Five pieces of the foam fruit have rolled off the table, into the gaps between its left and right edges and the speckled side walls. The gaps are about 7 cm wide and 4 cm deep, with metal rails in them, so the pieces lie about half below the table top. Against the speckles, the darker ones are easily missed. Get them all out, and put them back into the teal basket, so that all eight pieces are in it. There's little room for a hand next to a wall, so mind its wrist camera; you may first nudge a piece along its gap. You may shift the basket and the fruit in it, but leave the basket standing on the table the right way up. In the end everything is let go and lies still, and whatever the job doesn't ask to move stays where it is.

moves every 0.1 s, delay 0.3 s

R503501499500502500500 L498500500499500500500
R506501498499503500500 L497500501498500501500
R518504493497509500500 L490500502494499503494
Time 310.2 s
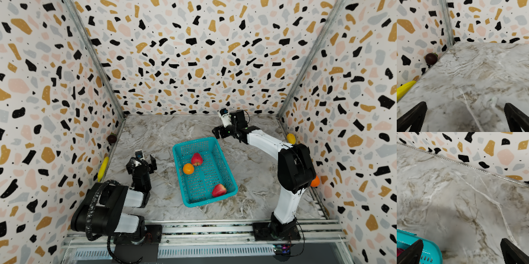C550 R532677413460563566588506547094 L425688369466523591594510532094

R528503488496515501500 L483497504492497505494
R544503480494524501500 L471494508485496507478
R558496478495532501500 L464493512480497509481
R571492476497539501500 L454497511472497510471
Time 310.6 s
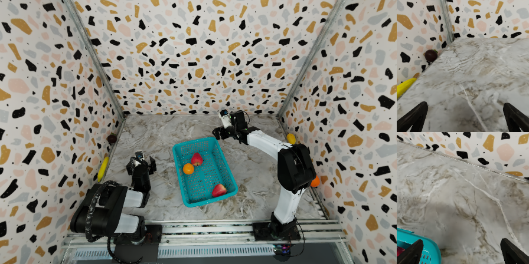C550 R533681412463566565589507544094 L424690368466527590594513532090

R577495473497542501500 L451505506464499510480
R581501469496545501500 L446511502458501507487
R583504466496546500500 L443513499454502504500
R583506464497547499500 L441517494452503499500
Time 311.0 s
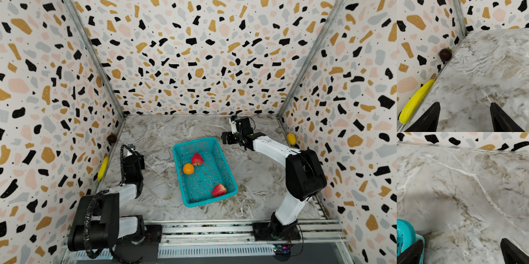C550 R552685402486572568599508512094 L408686373455541579589528536051

R583506460498547498500 L443518489451504495500
R583507458499547497500 L448516484455505492500
R583507455500547496500 L453514481458506489500
R582507453501547495500 L466512479466506488500
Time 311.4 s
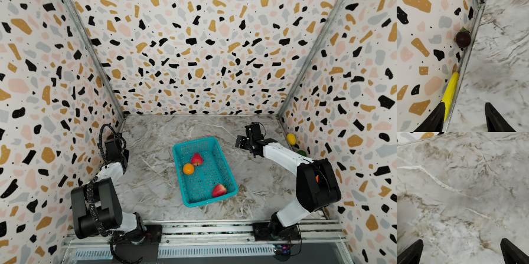C550 R574688393512576564596507474094 L389687376451565559587542526049

R580507451502546493500 L476510480472505489500
R579506450502545491500 L491507481480504491500
R578506448503544490500 L497505486486503493500
R576505447503543488500 L500502489491502495500
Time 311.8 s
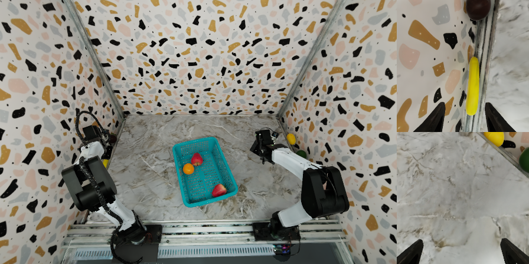C550 R602693379543577547572503430094 L369690374459586530591540508049

R574505446504541486500 L499499493495501497500
R565504451503536486500 L498498495497500498500
R558504456503532486500 L498497497
R543503469502524488500 L497496499
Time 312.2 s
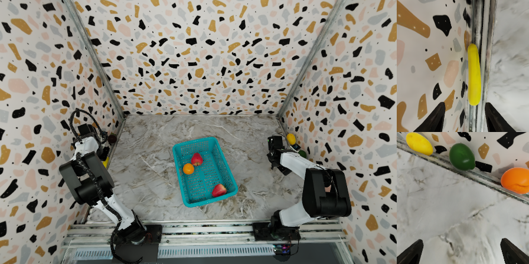C550 R623697365563573527541499409094 L369691372464591522593536502049

R532501476502518489500 L497495499
R520499485501512492500 L497496499
R514497488500509493500 L498499499
R509497491499506495500 L500500499
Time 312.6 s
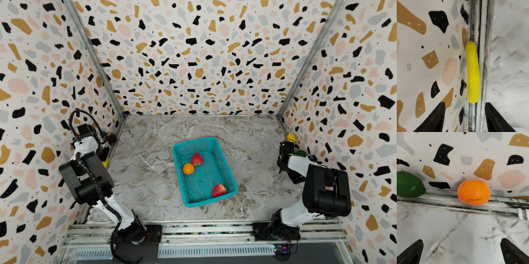C550 R639700353574566508511499401094 L369691371466591521594535501049

R507497492499505495500
R507497492498504496500
R506497492498504496500
R506498492498503496500
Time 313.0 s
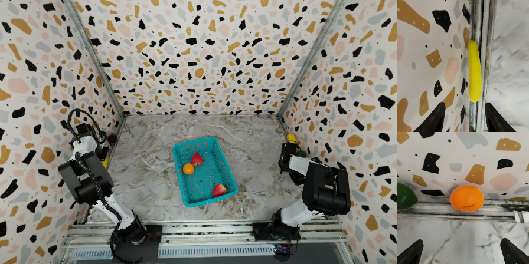C550 R642700351577564505505501400094 L368691371466592520594535501049

R504498494498503497500
R503499495498502498500
R501501496
R500500497
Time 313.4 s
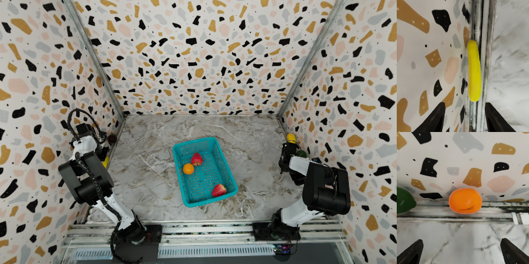C550 R643699350579562503503501400094 L368691371466592520594535501049

R499501498
hold
hold
hold
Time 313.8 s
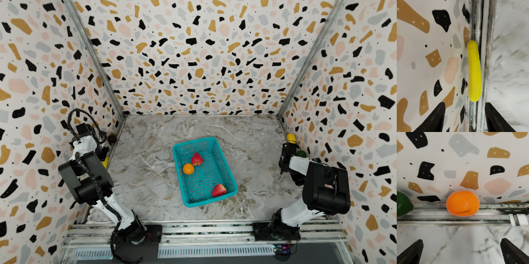C550 R643699350579561501502500400094 L368691371466592520594535501049

hold
hold
L499502499
L497503498500500499500
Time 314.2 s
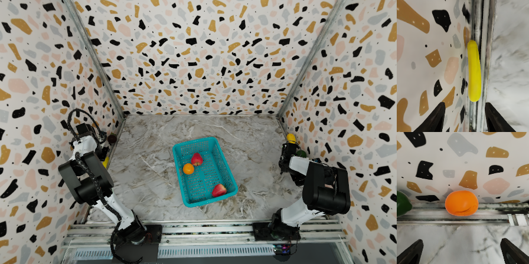C550 R643699349579561501502499400094 L368691371466592520594535501049

L494511493500500496500
L491518488500500492500
L489530487499499491500
L492539489499500490500
L498546496499501492500
L502549499500502493500
L504546501500502495500
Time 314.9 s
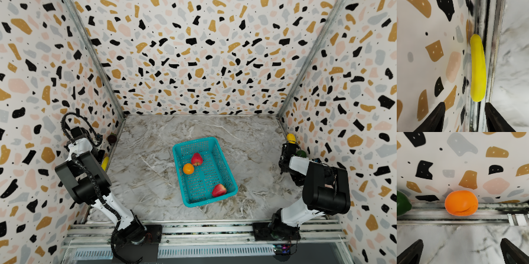C550 R643699349579561501502499400094 L364695368470594520595529504049

L504541502500501497500
L502529501
L503522500
L504517499
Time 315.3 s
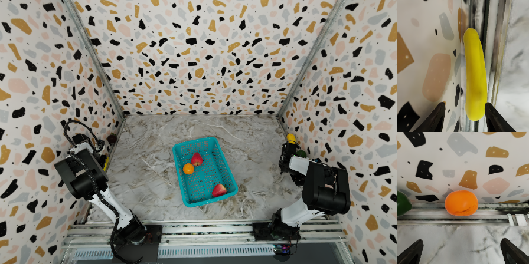C550 R643699349579561501502499400094 L363708368476595519597524503049

L504515497
L505515495499501498495
L506514494498501498495
L506514494498500498491
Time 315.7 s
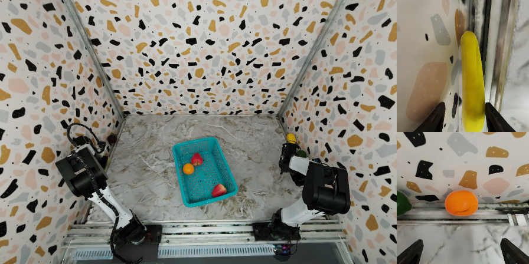C550 R643699349579561501502499400094 L363711369476595521597524503049

L507514493497500497491
L507514493497500497491
L506511493498500497491
L504506495499500498491
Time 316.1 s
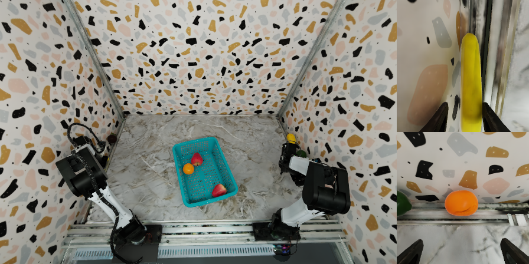C550 R643699349579561501502499400094 L362712370475594521597525503037

L501501498500500500493
hold
hold
L500498500
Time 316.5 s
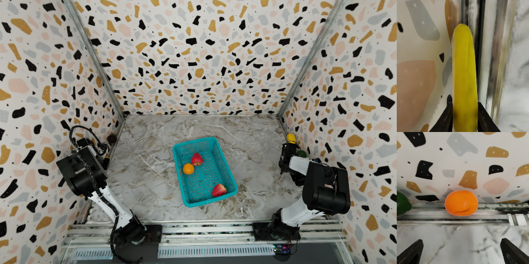C550 R643699349579561501502499400094 L364715368477596519597523502026

L500498500
L500498500
L500498500500500500495
L500498500500500500495
L500498500500500500491
L500498500500500500491
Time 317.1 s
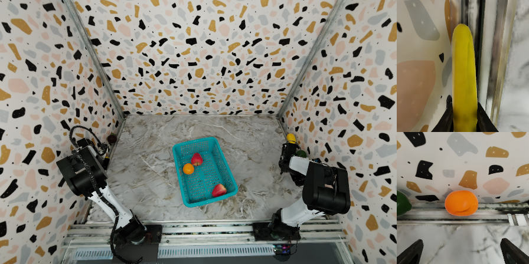C550 R643699349579561501502499400094 L364715368477595519597523502023

L500498500500500500492
L500498500500500500495
L500498500500500500495
L500498500500500500506
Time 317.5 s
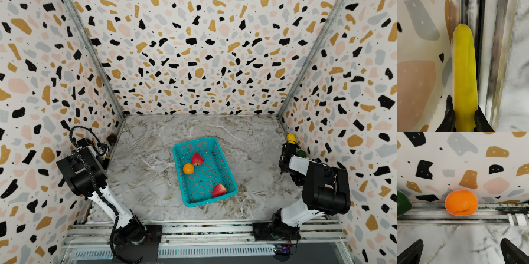C550 R643699349579561501502499400094 L364715368477595519597523502019

L500498500
L500498500
L500498500
L500498500
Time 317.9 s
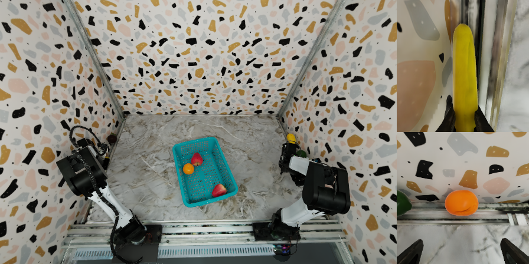C550 R643699349579561501502499400094 L364715368477595519597523502019

L500498500
L500498500
L499498500
L499498500
L499498500
L499498501
L499498501
L499498501
L499498501
L499498501
L499498501
L499498501
L499498502
L499498502
L499498502
L499499502
hold
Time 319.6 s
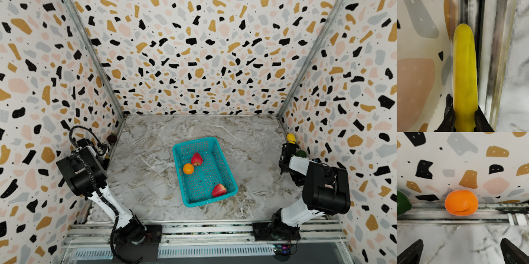C550 R643699349579561501502499400094 L364715368478596518597522502019

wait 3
L500498501
L500496501
L503488501
L505481501
L515470502
L523463502501499499500
L541462504502496497500
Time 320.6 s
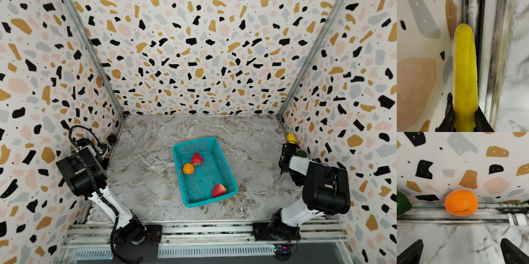C550 R643699349579561501502499400094 L364713367477596519597523503019

L553463505502494495500
L565468505502491492500
L572474503502488491500
L576479502501485489500
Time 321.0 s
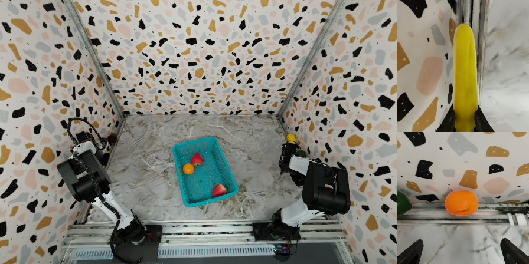C550 R643699349579561501502499400094 L371701370477595523597523503019

L577482500501483489500
L577484498500482488500
L575482498500481489500
L573479499500480490500
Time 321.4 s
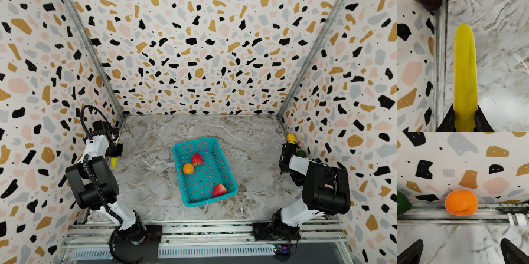C550 R643699349579561501502499400094 L397687375483594529598515509019

L572476501500480490500
L571476499500480491500
L570478497499479491500
L570480496497479491500
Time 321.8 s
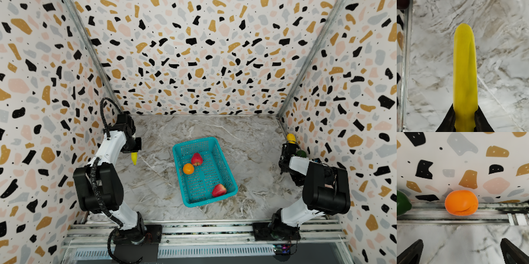C550 R643699349579561501502499400094 L424679377491595530598503519019

L569482496496479492500
L569491496494479492500
L569500495492480493500
L569508493491480494500
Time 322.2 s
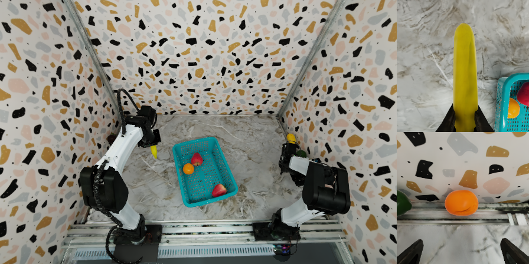C550 R643699349579561501502499400094 L446668379497594534595492529019

L570511494492479494500
L570518494492479495500
L571524494492480495500
L568535494492480496500
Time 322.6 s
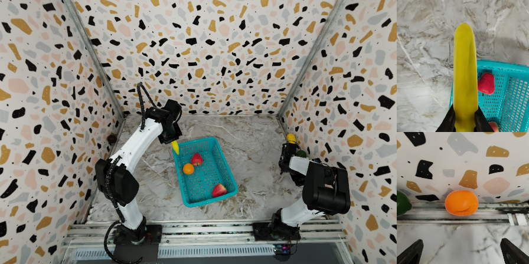C550 R643699349579561501502499400094 L472662378505594533590482540019

L565543494492481497500
L556556495493482498500
L550563498495484498500
L536571500496487499500
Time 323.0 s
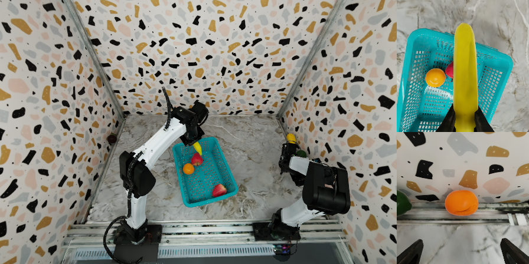C550 R643699349579561501502499400094 L497664376510595529582475552019

L526579501497489500500
L515580502497492502500
L511575503498494502500
L507562504499496502500
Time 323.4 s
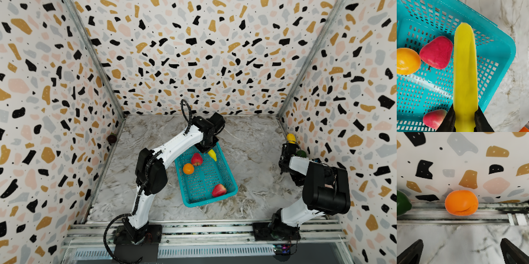C550 R643699349579561501502499400094 L513678374511596527574474562019

L505552502500497502500
L503542500499498503500
L500537499499498504500
L498532497498499504524
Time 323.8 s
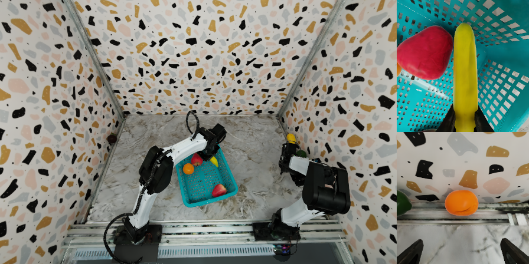C550 R643699349579561501502499400094 L516694375511596526571474565019

L496531496497499505524
L495529496497499505515
L495528495496499506500
L494528494496499506500
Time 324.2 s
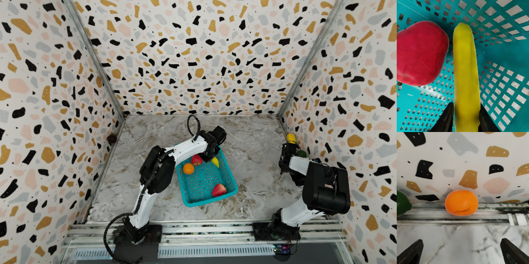C550 R643699349579561501502499400094 L517697376513595528570471565041

L493529493496499507500
L493526493496499506500
L495517495497499505500
L498506498
